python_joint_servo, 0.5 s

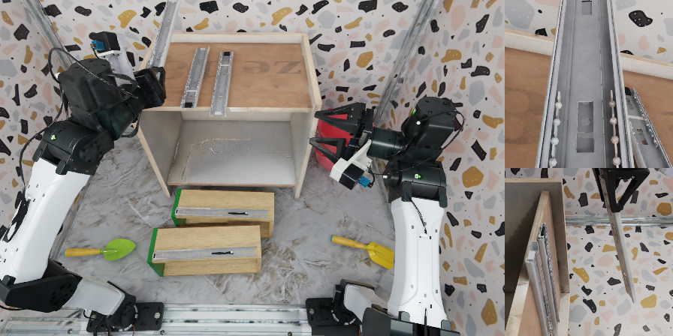R joints -13 63 82 -20 -83 -90, 234 -187 494, 34 94 0, 0 0 100, 66. L joints -29 84 114 -37 -17 -18, 374 156 532, 97 -20 -10, -16 -94 30, 40. Camera -160 -49 878, 62 -1 -79, -2 -100 0
right.servo_j([-0.219, 1.105, 1.438, -0.347, -1.457, -1.566])
right.gripper.move(0.066)
left.servo_j([-0.515, 1.463, 1.991, -0.641, -0.297, -0.320])
left.gripper.move(0.040)

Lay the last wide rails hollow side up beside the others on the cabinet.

right.servo_j([-0.219, 1.106, 1.436, -0.346, -1.457, -1.564])
left.servo_j([-0.436, 1.567, 1.918, -0.595, -0.367, -0.090])
left.gripper.move(0.000)
